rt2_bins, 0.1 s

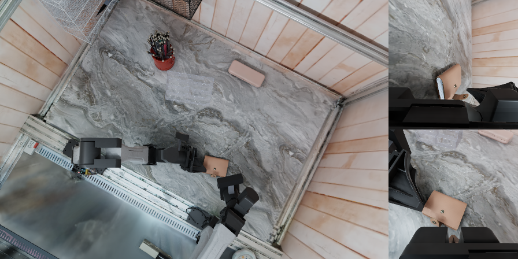R 185 -273 46, 53 46 -71, 64 -77 -1, 0. L 186 -162 33, 37 -84 -39, -2 -43 90, 49. Camera 188 -124 1182, 12 6 -99, 47 -88 0

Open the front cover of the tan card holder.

0 128 128 128 128 128 128 255 128 128 128 128 128 128 82
